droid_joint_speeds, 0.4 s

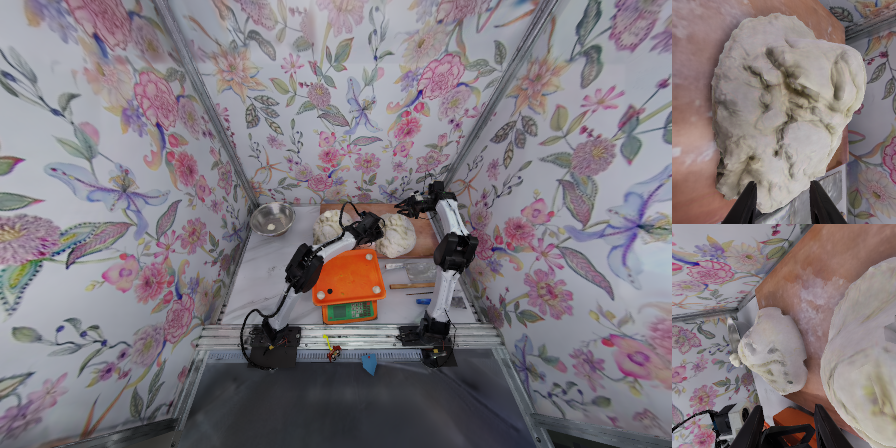R joints -10 132 129 -64 -52 28, 527 -255 204, 37 74 -55, -24 -50 -83, 34. L joints -46 129 108 -19 4 -60, 421 -152 139, 49 -59 -64, -1 -73 68, 34. Camera -127 59 893, 63 0 -78, 0 -100 0

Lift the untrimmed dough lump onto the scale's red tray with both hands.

[0.31, -0.12, -0.29, 0.50, 0.16, 0.24, 0.26, 0.49, -0.69, -0.98, 0.32, 0.37, 0.18, 0.26]
